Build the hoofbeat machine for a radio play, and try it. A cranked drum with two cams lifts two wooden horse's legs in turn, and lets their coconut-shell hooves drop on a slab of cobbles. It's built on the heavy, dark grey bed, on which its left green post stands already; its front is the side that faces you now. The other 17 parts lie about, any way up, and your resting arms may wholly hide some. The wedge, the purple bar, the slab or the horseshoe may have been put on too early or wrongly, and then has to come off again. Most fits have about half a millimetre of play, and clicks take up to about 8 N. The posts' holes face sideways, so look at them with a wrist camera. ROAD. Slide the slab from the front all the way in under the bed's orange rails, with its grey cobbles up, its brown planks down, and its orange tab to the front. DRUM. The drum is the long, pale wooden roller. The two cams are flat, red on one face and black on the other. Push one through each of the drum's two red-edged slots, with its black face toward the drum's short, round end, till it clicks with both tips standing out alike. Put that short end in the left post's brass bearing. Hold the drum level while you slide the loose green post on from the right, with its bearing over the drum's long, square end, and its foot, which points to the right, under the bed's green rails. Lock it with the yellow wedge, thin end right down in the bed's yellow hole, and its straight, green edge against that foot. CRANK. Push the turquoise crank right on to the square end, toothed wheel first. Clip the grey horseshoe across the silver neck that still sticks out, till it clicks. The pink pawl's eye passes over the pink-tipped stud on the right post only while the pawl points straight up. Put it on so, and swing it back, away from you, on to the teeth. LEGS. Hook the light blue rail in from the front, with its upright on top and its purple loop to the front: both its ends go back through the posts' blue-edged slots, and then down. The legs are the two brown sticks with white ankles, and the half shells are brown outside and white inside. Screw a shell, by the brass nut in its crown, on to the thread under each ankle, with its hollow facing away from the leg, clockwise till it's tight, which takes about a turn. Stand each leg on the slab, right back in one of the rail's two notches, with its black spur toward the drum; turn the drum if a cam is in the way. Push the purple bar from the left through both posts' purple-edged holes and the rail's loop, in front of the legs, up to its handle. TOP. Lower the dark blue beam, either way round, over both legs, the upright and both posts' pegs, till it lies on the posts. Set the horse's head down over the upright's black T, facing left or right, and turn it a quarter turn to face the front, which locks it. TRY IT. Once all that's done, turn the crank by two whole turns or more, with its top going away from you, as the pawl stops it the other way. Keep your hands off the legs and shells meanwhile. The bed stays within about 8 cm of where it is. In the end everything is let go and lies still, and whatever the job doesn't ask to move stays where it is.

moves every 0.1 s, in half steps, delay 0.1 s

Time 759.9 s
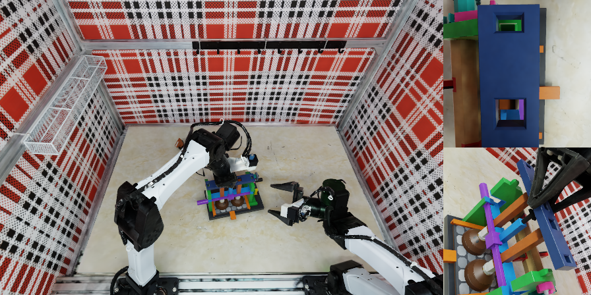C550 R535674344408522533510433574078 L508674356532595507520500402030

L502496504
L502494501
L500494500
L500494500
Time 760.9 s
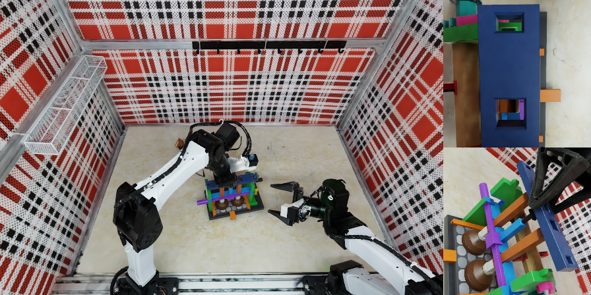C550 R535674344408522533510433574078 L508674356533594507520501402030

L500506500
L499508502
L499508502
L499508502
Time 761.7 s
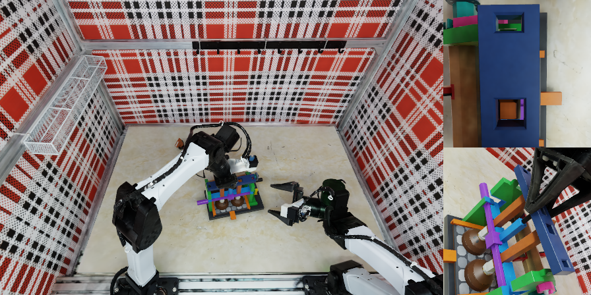C550 R535674344408522533510433574078 L509676357534594508519501402030

L497508498
L497506498
L497506498
L497506498
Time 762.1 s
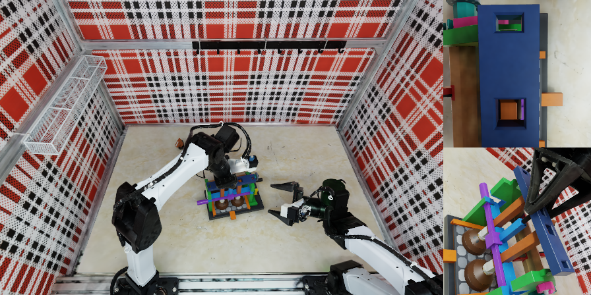C550 R535674344408522533510433574078 L509676357534594508519501402030

L497506498
L497506498
L497506498
L497506498
L497506498
L497504498
L498504499
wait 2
L497506501499500502508
L499512502
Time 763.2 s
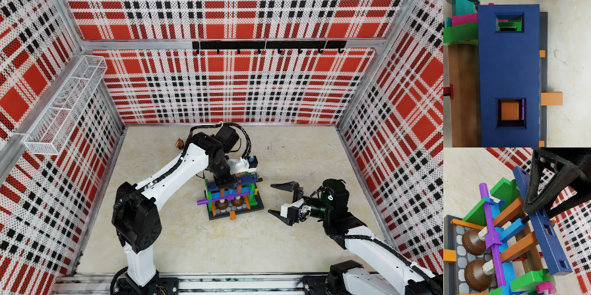C550 R535674344408522533510433574078 L508676356534594508520501402030

L499518502
L499522502
L501522503
L501522505
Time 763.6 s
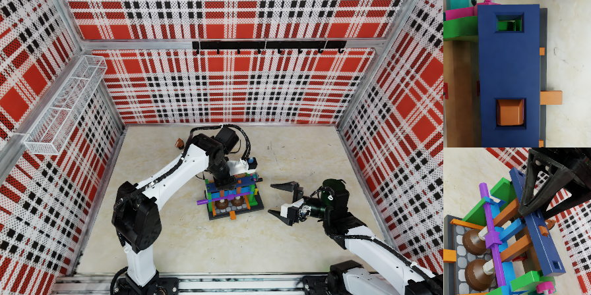C550 R535674344408522533510433574078 L508678356533594507520500402030

L499524502
L498524499499500502500
L498518496
L498510496
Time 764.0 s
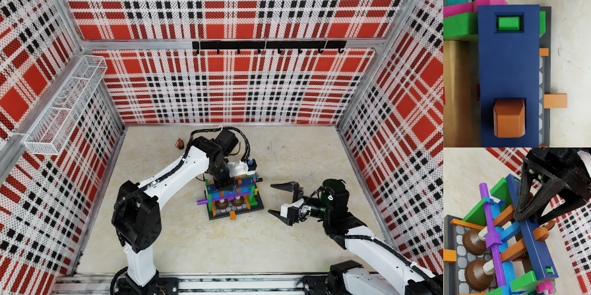C550 R535674344408522533510433574078 L508681357534594507519501402030

L498510496
L498510496
L498510496
L498510496
L498510496
L498510496
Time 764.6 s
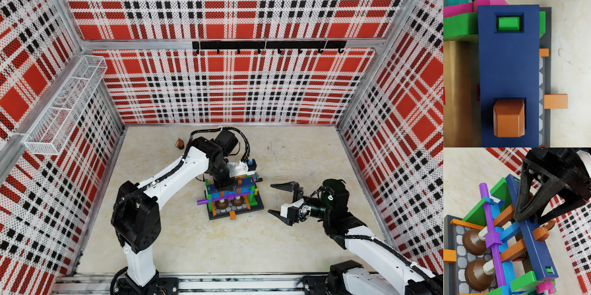C550 R535674344408522533510433574078 L508681357534594508519501402030

L498510496
L497508498
L498502499499498502490
L499496502501498498490
L499496502501498498524
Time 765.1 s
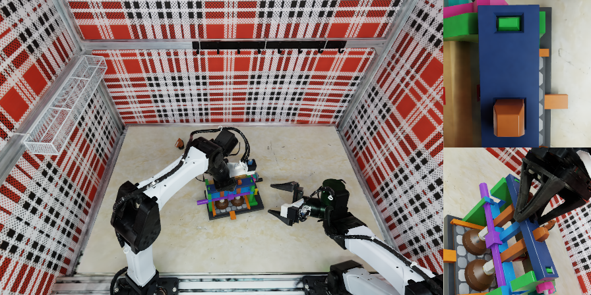C550 R535674344408522533510433574078 L508681357534594508519501402030

L499498502501498498524
L501494503503498499517
L505488507
L505486507
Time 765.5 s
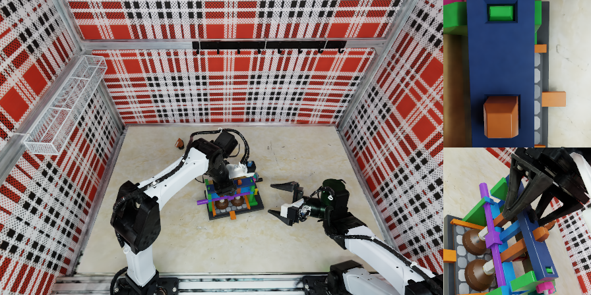C550 R535674344408522533510433574078 L507683356533594507519500402053

L504486509
L494464503503500499500
L483444497
L481430501
L481424505506500497500
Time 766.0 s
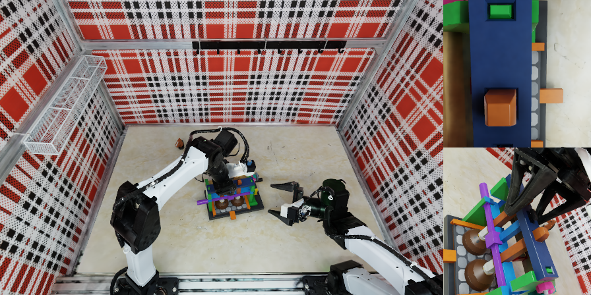C550 R535674344408522533510433574078 L506679356533594506520500402054

L486442504505500496500
L489464498
L493480496
L498484499
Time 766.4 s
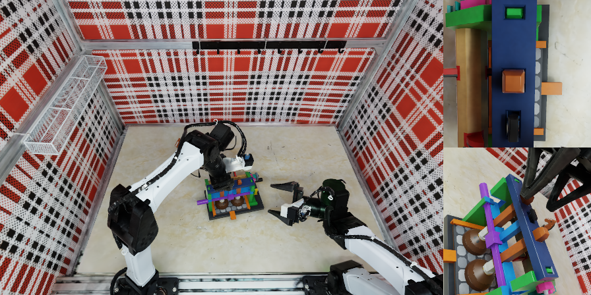C550 R535674344408522533510433574078 L505674356533594508522501402054

L499482502
L501482503
L501482503
L502484504
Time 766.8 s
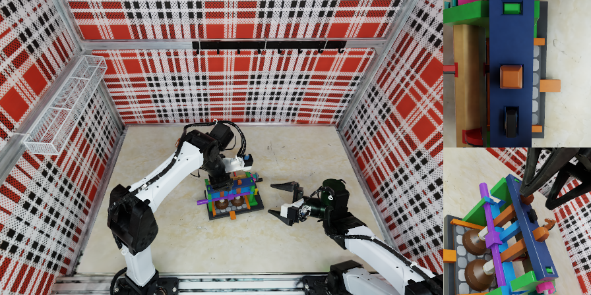C550 R535674344408522533510433574078 L504673356533594508521500402054

L502490501
L502496501
hold
hold
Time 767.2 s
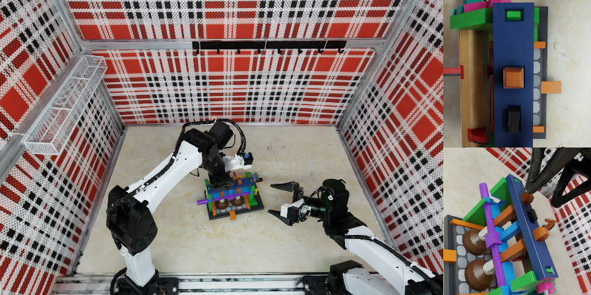C550 R535674344408522533510433574078 L504672356535593508520501402054

hold
L494488522501494498488
L490474545500488496488
L477476586501478491493
L468498614500472488500
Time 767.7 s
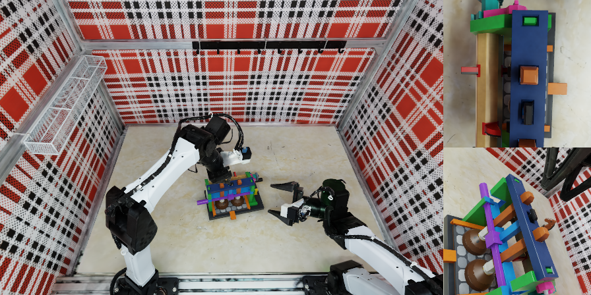C550 R535674344408522533510433574078 L503664363539591515525505403042

L452532634495466488500
L443544645496464486500
L434546652503464483500
L429542653508464482500
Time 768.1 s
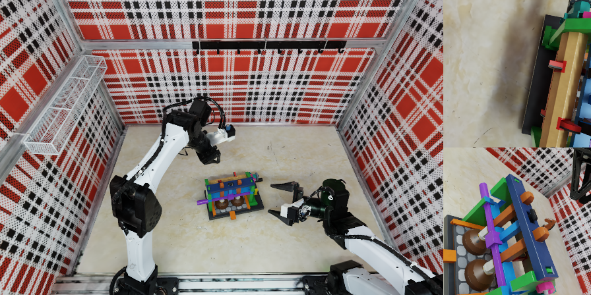C550 R535674344408522533510433574078 L492667382540589521542502409042

L420548645511464481500
L414552642514466480500
L405560634513466482500
L399566629515468483500
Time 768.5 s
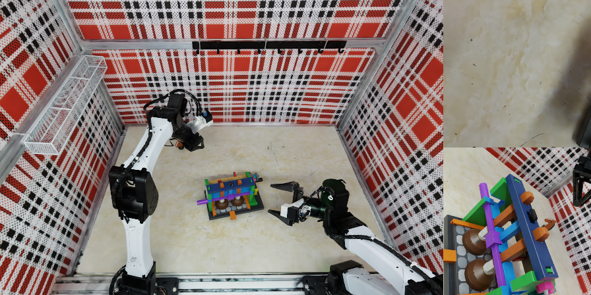C550 R535674344408522533510433574078 L476673403541585533560502420042

L393572620515470483500
L388576613516470484500
L400580592514474487500
L413586577513478489500
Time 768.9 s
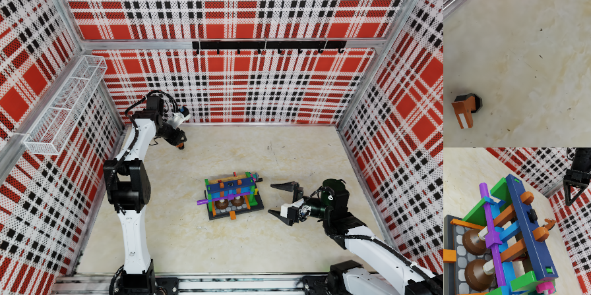C550 R535674344408522533510433574078 L455681419539580545573502432042

L445588554507486492500
L470588540502490492500
L500586532499496495500
L519584527496498495500
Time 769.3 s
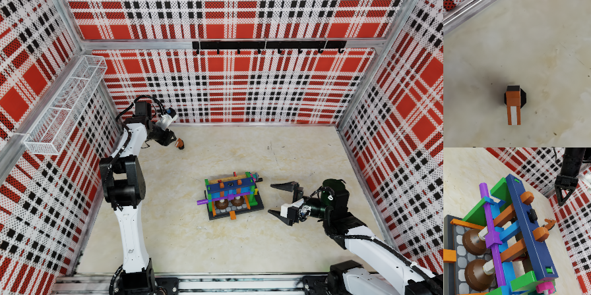C550 R535674344408522533510433574078 L444691427537577551579503439042

L521570519
L515554514
L515538511
L515532511
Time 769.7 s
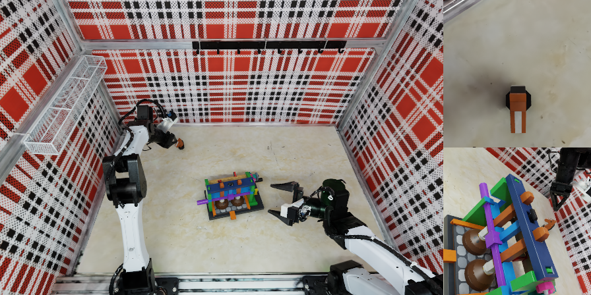C550 R535674344408522533510433574078 L444695428537578550579501439042

L514532508
L513532505
L507528500
L504520498
